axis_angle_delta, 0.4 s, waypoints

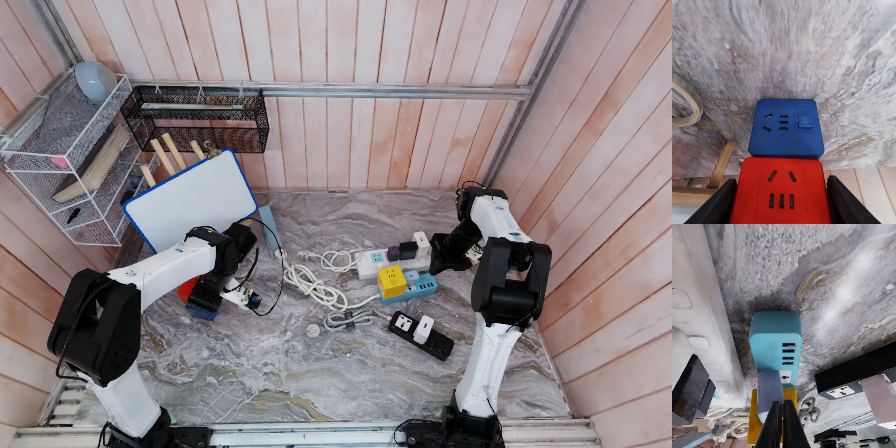R 370 -320 92, -10 33 -94, -97 -23 2, 0. L 310 251 88, 12 42 -90, -97 26 -2, 62. Camera -115 -43 872, 64 -2 -77, -2 -100 1

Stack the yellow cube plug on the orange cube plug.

right gripper: 0.0
left position: -2.0 -2.8 3.0; rotation: -0.80 0.58 0.17 7.2; gripper: 8.0
